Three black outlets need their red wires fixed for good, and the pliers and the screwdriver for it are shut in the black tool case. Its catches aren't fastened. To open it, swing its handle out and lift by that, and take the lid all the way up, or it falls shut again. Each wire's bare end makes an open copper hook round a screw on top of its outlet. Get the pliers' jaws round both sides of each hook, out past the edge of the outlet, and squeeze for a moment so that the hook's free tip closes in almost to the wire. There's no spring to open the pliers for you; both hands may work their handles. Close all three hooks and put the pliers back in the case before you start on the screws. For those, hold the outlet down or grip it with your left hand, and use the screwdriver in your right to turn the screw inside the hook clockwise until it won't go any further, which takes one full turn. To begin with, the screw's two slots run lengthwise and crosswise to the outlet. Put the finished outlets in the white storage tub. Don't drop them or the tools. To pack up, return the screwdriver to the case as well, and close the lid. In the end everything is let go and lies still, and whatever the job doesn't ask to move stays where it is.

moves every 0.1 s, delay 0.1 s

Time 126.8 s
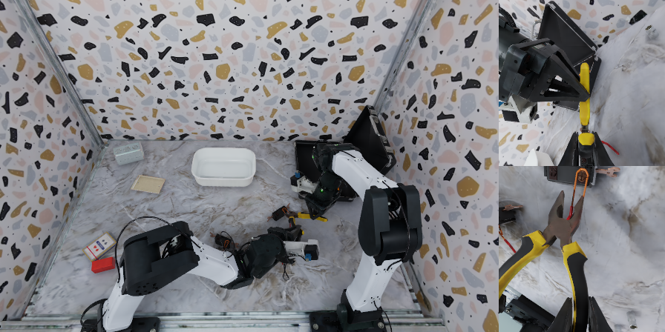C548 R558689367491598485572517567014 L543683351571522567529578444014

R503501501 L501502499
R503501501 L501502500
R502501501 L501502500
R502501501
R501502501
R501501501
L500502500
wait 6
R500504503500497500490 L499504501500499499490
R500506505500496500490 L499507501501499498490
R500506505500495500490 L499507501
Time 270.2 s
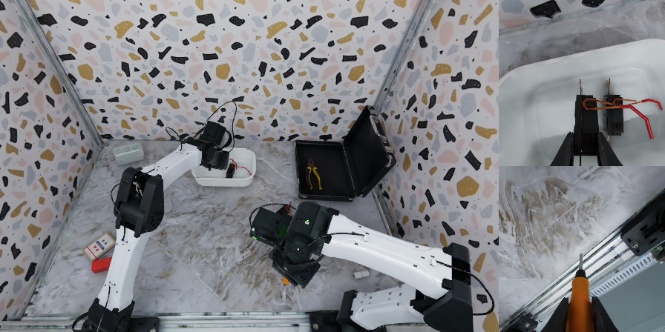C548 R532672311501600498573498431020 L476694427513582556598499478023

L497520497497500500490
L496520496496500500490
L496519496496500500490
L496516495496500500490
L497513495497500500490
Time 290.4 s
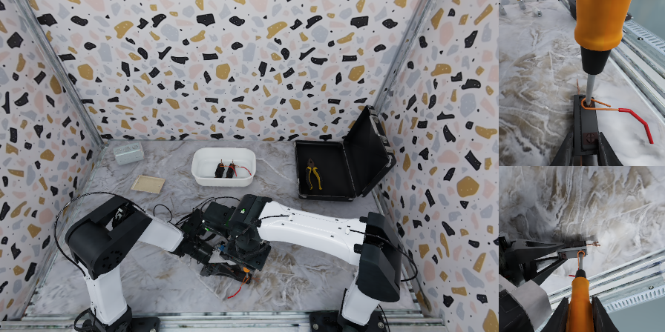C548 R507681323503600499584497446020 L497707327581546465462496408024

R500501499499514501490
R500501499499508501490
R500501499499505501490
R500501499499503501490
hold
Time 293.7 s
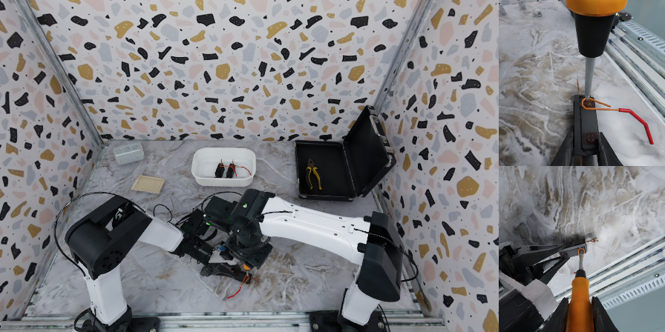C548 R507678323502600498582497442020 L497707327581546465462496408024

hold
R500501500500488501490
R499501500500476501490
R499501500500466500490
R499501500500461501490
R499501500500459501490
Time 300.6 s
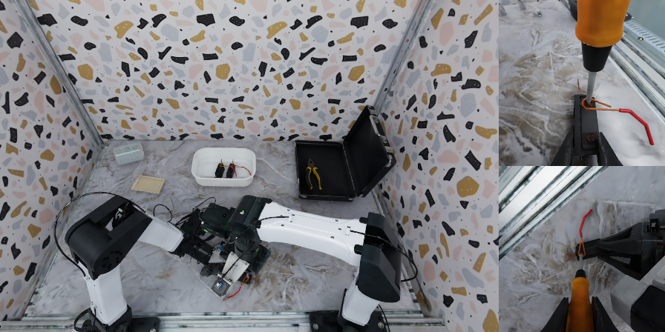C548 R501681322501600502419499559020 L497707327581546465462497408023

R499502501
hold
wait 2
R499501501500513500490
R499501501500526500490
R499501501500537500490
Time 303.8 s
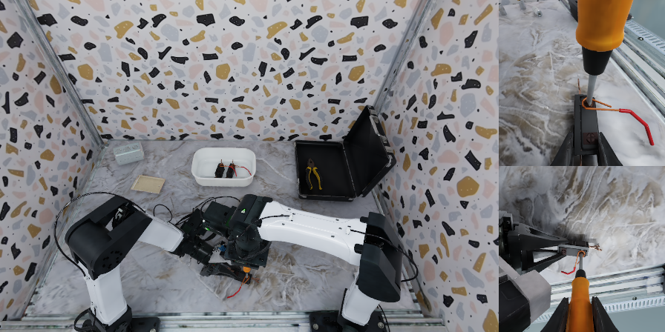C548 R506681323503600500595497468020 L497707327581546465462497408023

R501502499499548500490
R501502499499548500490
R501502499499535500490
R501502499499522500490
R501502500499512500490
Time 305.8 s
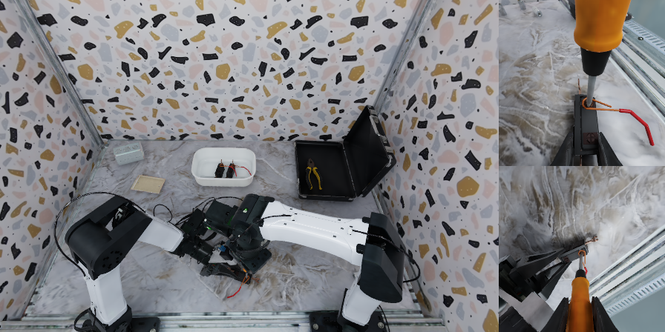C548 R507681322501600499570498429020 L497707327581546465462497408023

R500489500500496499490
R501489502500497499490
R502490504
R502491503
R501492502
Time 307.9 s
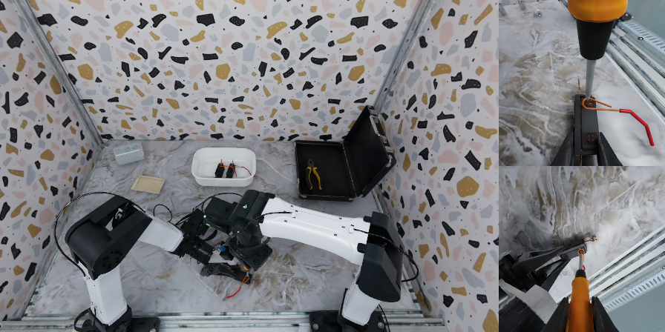C548 R507678323502600498573497432020 L497707327581546465462497408023

R499498500
R499496500
R500494501 L494490506499497501490
R502494500 L489480512499495501490
R507495505501499499490 L486469522499491502490
R511495509503498498490 L487461529499488502490
R511495510503498498490 L494460525499490499490
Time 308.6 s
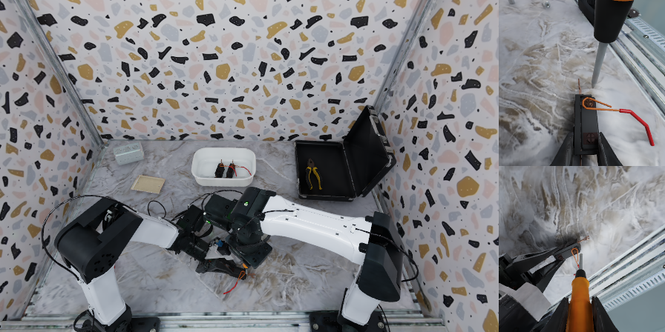C548 R507677324502600499573498432020 L492704332581552472471493404023

R515494516505497497490 L496458525498489498490
R519492522507496497490 L496458525497488499490
R520491524508495497490 L496458527497487499490
R524490529510494496490 L497454530498486498490
R527489531512492496490 L497455529498486498490
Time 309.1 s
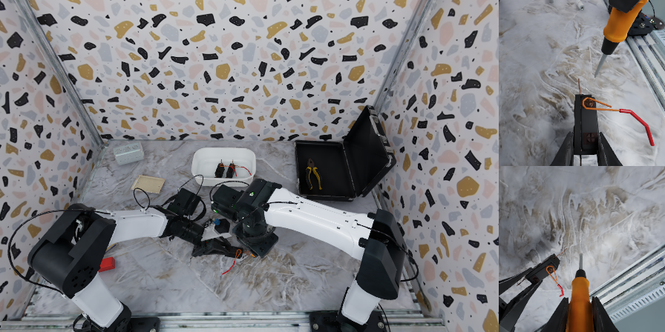C548 R513676333507600506575499434020 L489693343581556485489490401023

R530489535513492496490 L497455529498486498490
R524491525510493497490 L499462521499490497490
R522493526511493497490 L499462521500490497490
R522494529512492496490 L498460523499489498490
R526494535513491496490 L497454529500487498490
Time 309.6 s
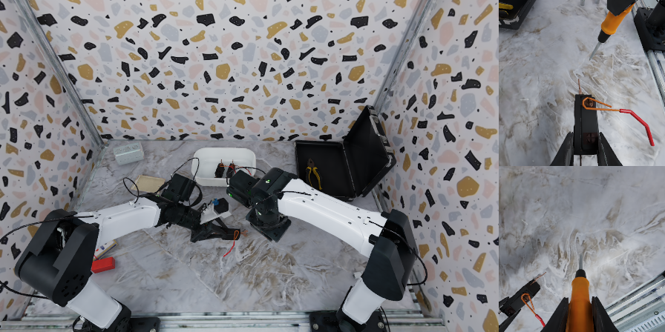C548 R523674345512598517579502438020 L487686352579561496507485401023

R521493530512493497490 L498457524502490496490
R521492531512493497490 L497460523502490496490
R521492533513492497490 L497464522501489497490
R524492537514491496490 L497461528501487498490
R520492530513493497490 L499464524503490497490
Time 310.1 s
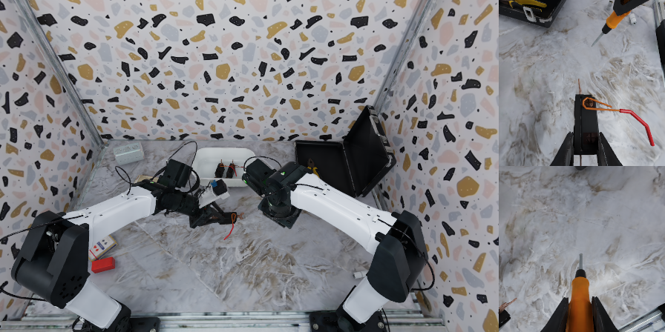C548 R533673357516594529582503443020 L485677361576565508524484404023

R518491531514492497490 L497468525502489497490
R519491534514492497490 L496473526501488498490
R522491540515492496490 L495473531501487498490
R517491533514493497490 L498476527502490497490
R516491533515492497490 L497482528501489498490
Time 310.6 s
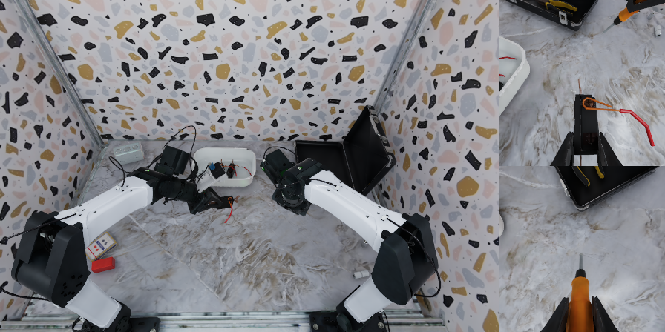C548 R543673369520590539586503449020 L482671371571568520540486409023

R517492535516492497490 L496487529500488499490
R520491541517492497490 L495486534501486499490
R523492545518492497490 L493486538502485499490
R521493546519491496490 L493486540502484499490
R518493544518491497490 L494486539502485499490
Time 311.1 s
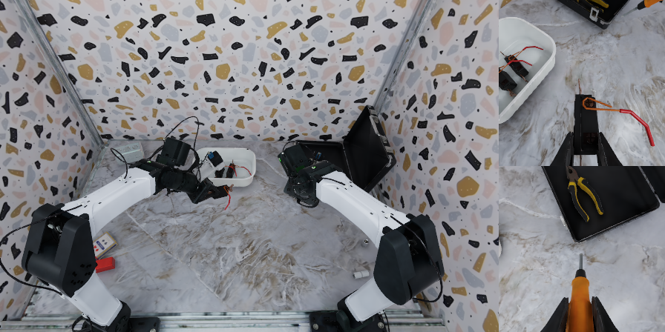C548 R553675381522584550589503455020 L478672381561573530557486419023

R516493545519491497490 L493486540502484500490
R516494547520491497490 L492487540502483500490
R513497543518491497490 L493486538502484500490
R513500544518490497490 L492487539502484500490
R512501546518489498490 L492488540502483500490
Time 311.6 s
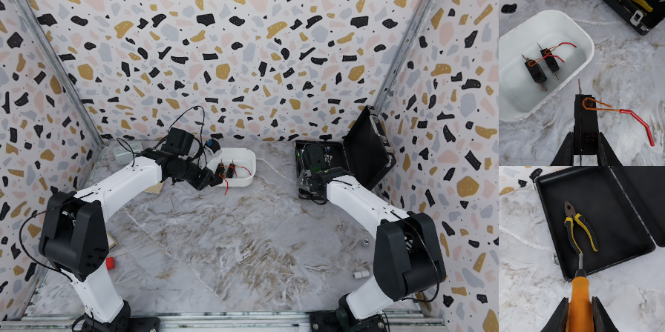C548 R563677393524574563592502462020 L474673393548578539573489433023

R511500544517490499490 L492488538502484499490
R511498546518490498490 L491489538502483500490
R510496547520489498490 L490489539502483500490
R510496544519489498490 L491488538503484500490
R512496544519489498490 L490489539502483500490
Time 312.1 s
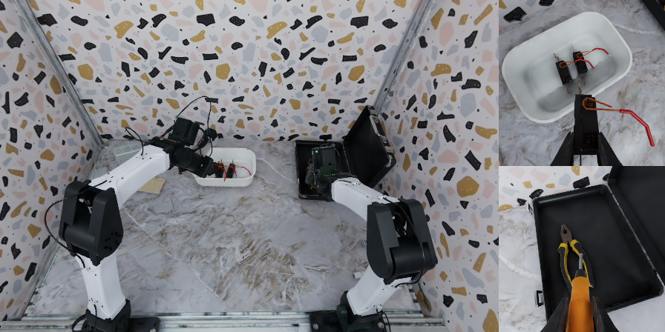C548 R573683407523566572595501468020 L470674405534582547586493450023

R512494546520489498490 L490490539502482501490
R510492544520489498490 L491490537502483500490
R511492544521489497490 L489492537502483501490
R510488544521489497490 L489492535501483501490
R510484543521489497490 L489492534501484501490
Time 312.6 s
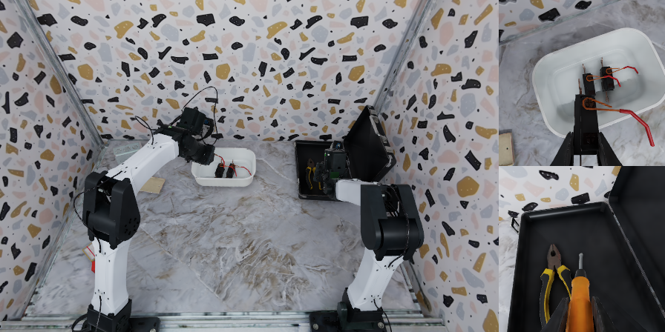C548 R582691419521557580597500475020 L467674418519584551595498469023

R504477535519491498490 L492493524501488500490
R501472533520491498490 L494494512501493499490
R499472530519492498490 L497493506502496498490
R500477529517492498490 L500490506503498497490
R502480525515493499490 L502489508504499496490
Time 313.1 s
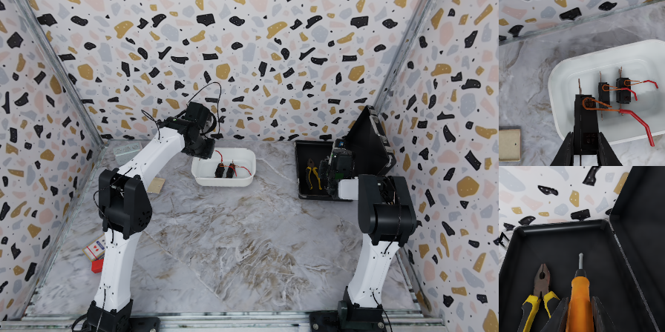C548 R587692428518548586598498480020 L464676422510586550598501478023

R501480522514494499490 L503488509505500496490
R499478520514494499490 L503489509505500496490
R498478519514494499490 L503491508504500496490
R498479518513494500490 L503491507504501496490
R499480518513495500490 L503493505503501497490
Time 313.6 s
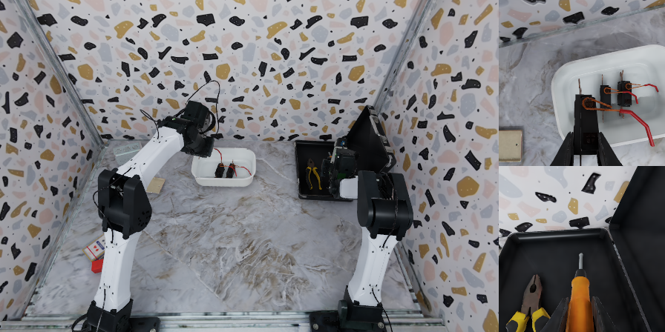C548 R589693432517544588598498483020 L464674424511584553598500480023

R498480516512495500490 L503496502
R496480513511495500490 L502498500
R494479510511495500490 L501499499
R494479510510496500490
R494480509510496500490
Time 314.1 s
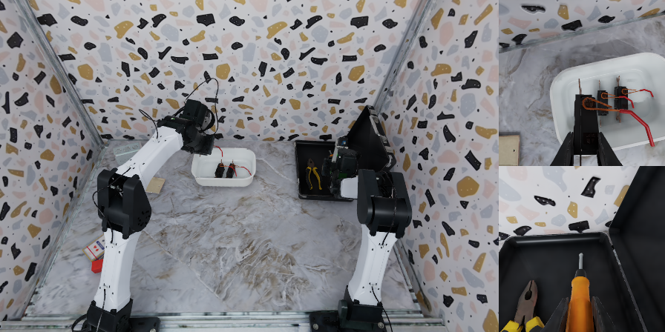C548 R590693433516542589599498484020 L464673425513583554598498479023

R494481509510496500490
R495482508509497500490
R497485506507498500490
R498489504505499500490
R499493503503499500490
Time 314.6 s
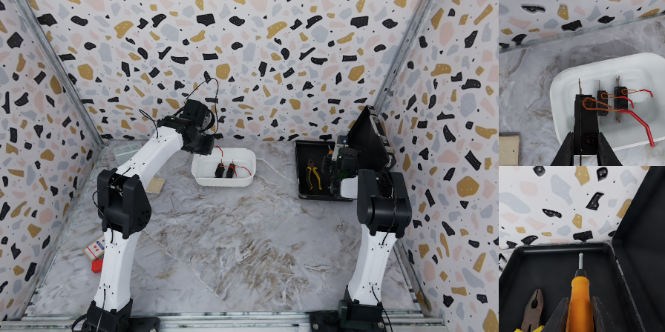C548 R589689435513536592599499486020 L464673425513583554598498479023

R499497501
hold
L500497499
R500502499 L500497499
R500502499 L500497499
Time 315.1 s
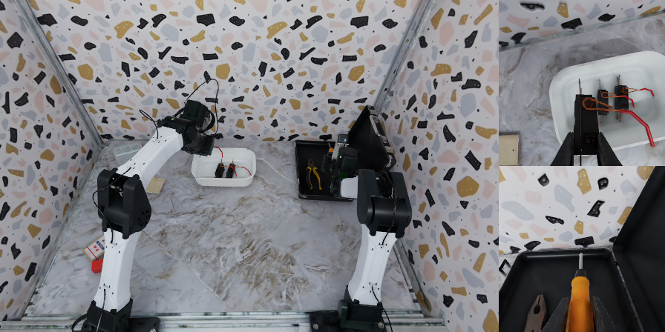C548 R589687436512534593599499487020 L464674424513584553598498479023

R500502499 L500497500
R500502499 L500497499
R501502499 L500497499
R500502499 L500497499
L500497500
L500498499
R501502499
R500502499
R500502499
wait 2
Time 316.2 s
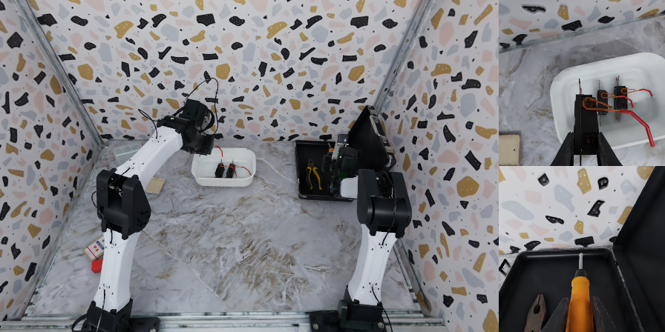C548 R589687436512534593599499487020 L464673424513583554598498479023

hold
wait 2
R502508500 L501516503
R503516500 L502531507
R503518500 L503532508
R504519500 L504534511
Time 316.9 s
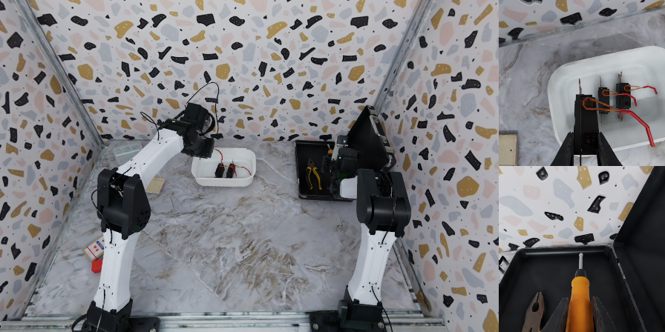C548 R589692436513536592599499487020 L464679423512585551598499479023

R504515499 L504534513
R503510500 L504533512
R502510499 L503532511
R501509500 L503529511
R501509499 L502531510
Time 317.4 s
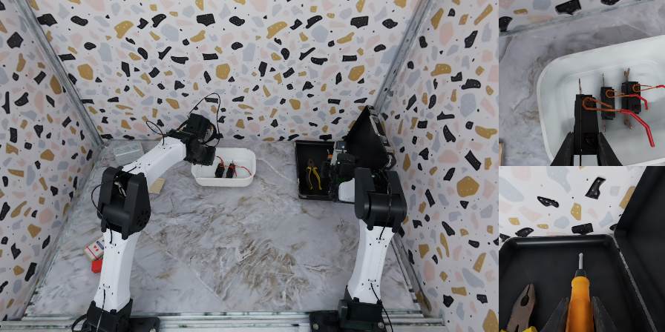C548 R590697436513536592599499486020 L465687424513584553598498479023

R501508499 L502531508
R501505499 L502526508
R501504499 L501526507
R501504499 L501527506
R501505499 L500530505
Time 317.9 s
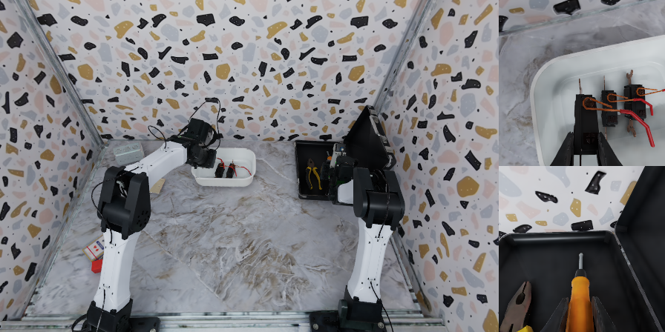C548 R590699436513536593599499486020 L465690425513582555598498479023

R500507499 L500531505
R500507498 L500531505
R500506498 L500531505
R500503498 L500530504497501501490
R500502499 L500528503497501501490
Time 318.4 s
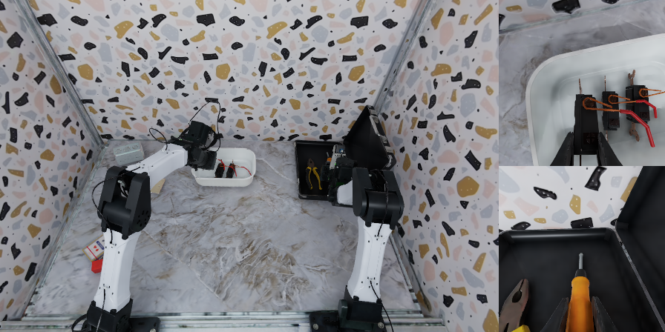C548 R590701436513536593599499486020 L465692426514582556598498479023

R500502499 L499526503497501501490
R500502499 L499526503497501502490
R500502499 L499525503497501502490
R500502498 L499525503497500502490
L499522502
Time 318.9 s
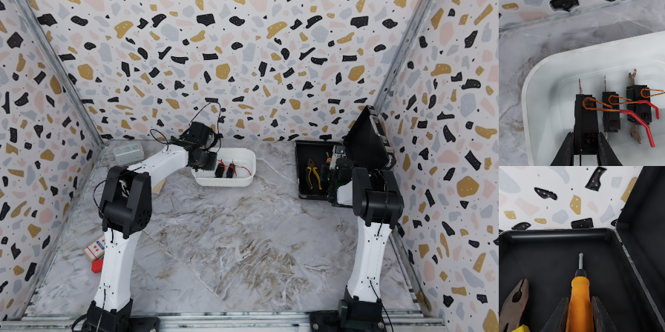C548 R590701436513535593599499487020 L465696426514583554598498478023

L498512502
L499501503
L499498502
L499498502
L500498501
L500498501
L501498501
L501498501
L501498501
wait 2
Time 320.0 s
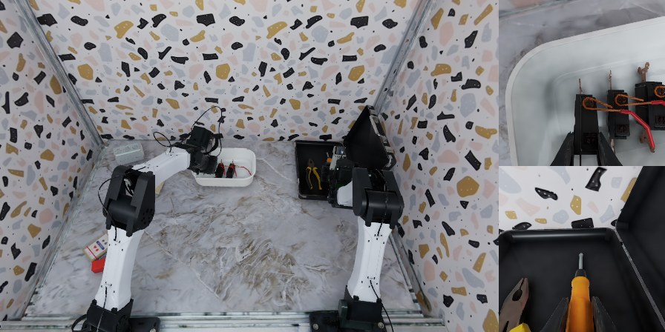C548 R590701435513534593599499487020 L465699426513584553598499478023

hold
hold
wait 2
R500500500500500500514 L500501500500500500519
R500500500500500500513 L500500500500500499519
R500500500500500500511 L500501500500500500516
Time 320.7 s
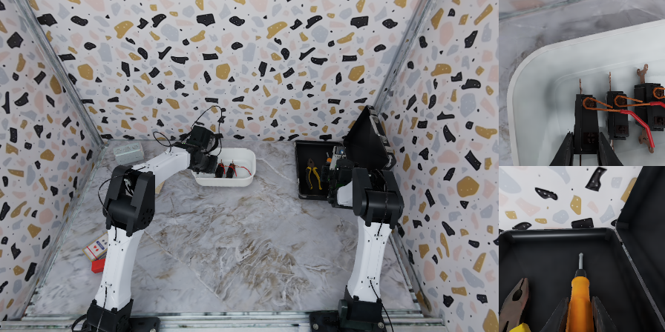C548 R590701435513534593599499487031 L465699426513583554598499478040

hold
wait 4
R500486501502500500500 L500486499502500499500
R500472502505500499500 L500472500504500498500
R500457501504501498500 L500454497504500498500
R500443499503501496500 L499436494503500499500
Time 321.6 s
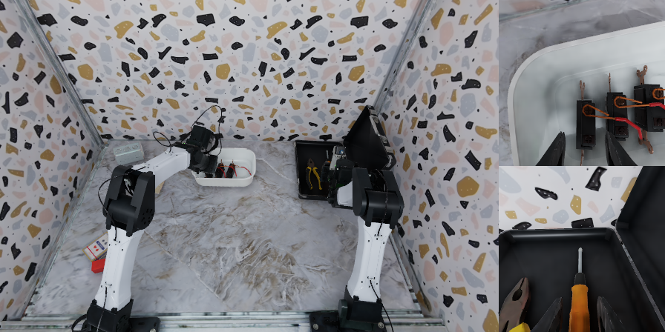C548 R590701435513534593599499487031 L465698426513583554598499478040

R500431497500501494500 L497422488
R500430494497501492500 L494417482502500499500
R501437491491502491500 L490431469499500500500
R500442488487502490500 L487447460496500501500
R499447486484502490500 L483470451495501502500
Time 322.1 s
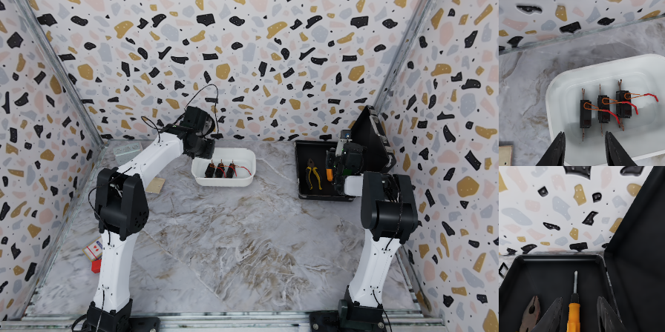C548 R591676434516535592599491487031 L464674424514581557598498478040

R499451483482502490500 L481484446495501502500
R499465484485502492500 L483493455496500501500
R502472482485503492500 L483494460
R503474480485502492500 L482494462
R505468481485502492500 L481495458
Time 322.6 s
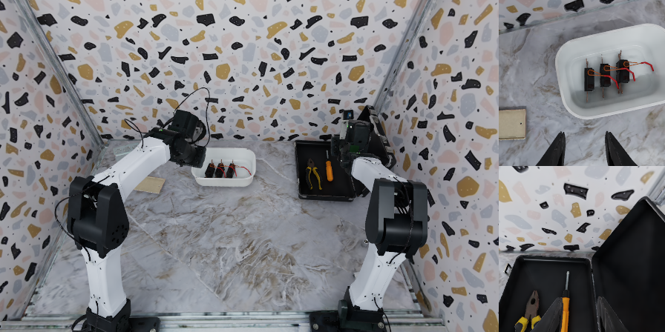C548 R591664432521549585597479488031 L457674406512585551598499479040

R508454480487502491500 L488488473503500499500
R512446477486502490500 L494484488505501498500
R511455477489502491500 L499487497504501499500
R517460476487502491500 L499493496
R522469475485503491500 L498494494
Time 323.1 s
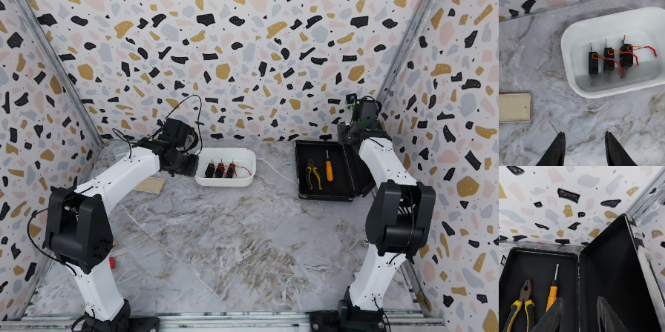C548 R594649429525557578595469492031 L455672401512584553598499479040

R521475479488503493500 L498494494
R522485483488503493500 L498494495
R520500485486502495500 L499493497
R520501489487501495500 L499495498
R519501492490501496500
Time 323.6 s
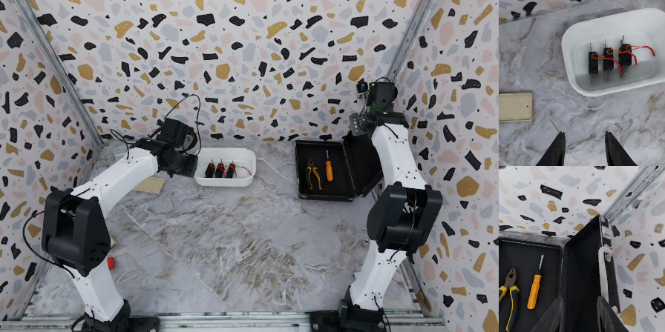C548 R602640427531562572592461494031 L454670400513583554598499478040

R515501493493501497500 L500502499
R511502495495501498500 L500503499
R509502497496501499500 L500502499
R508500499
R508498500
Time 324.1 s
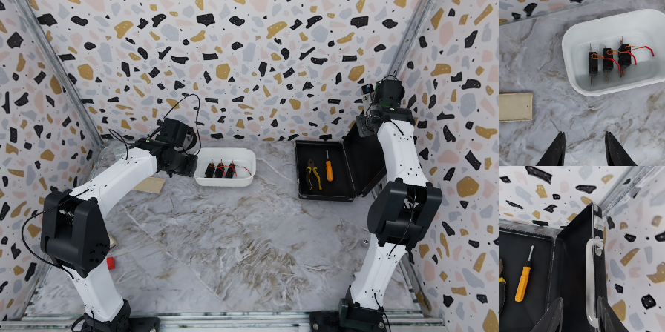C548 R607642426533565568591459495031 L454670400513583554598499478040

R508498499
R507497499
R504496498
R501494499
R499493498
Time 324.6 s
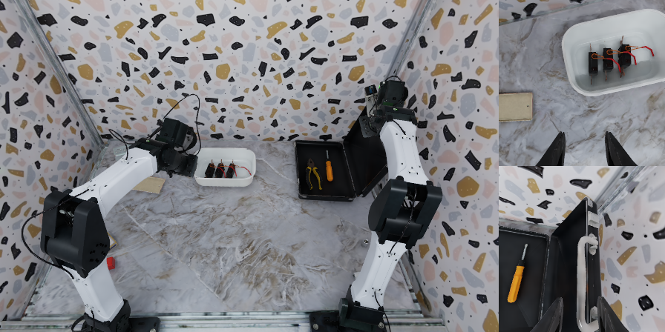C548 R610643427534566567591458495031 L454670400513583554598499478040

R498493498
R499494498
R499494498
R499495498
R499499498
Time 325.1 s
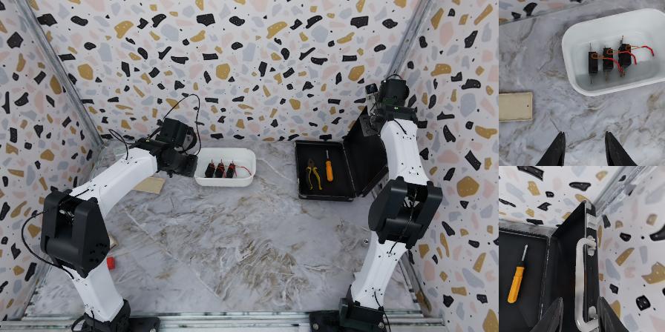C548 R610641427534565568591458495031 L454670400513583554598499478040

hold
hold
hold
hold
hold
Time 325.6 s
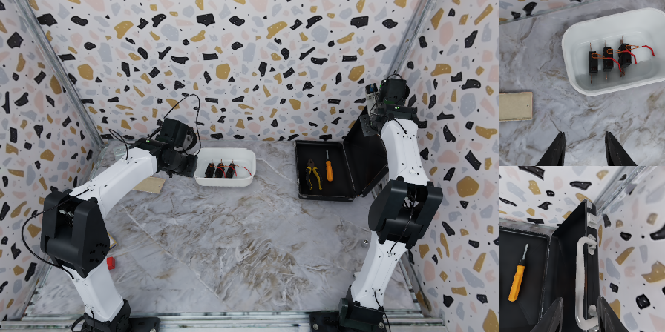C548 R610642426534566567591458495031 L454670400513583554598499478040

R502504505
R504509509
R505512513
R506513514
R507508514
R505501511503500499500
R505498511504500499500
